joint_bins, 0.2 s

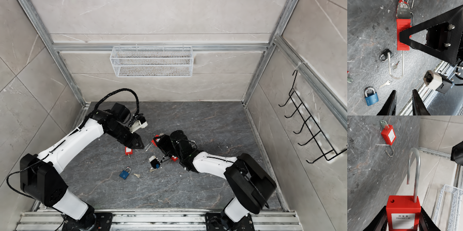R joints 42 90 44 22 -8 -105, 324 15 158, 58 70 -42, 11 44 89, 38. L joints -24 92 83 -66 29 8, 275 91 198, -1 -53 -85, -57 -69 44, 24. Camera -120 -65 880, 65 0 -76, 0 -100 0

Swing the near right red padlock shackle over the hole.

128 128 128 128 128 128 0 126 129 125 132 127 126 62
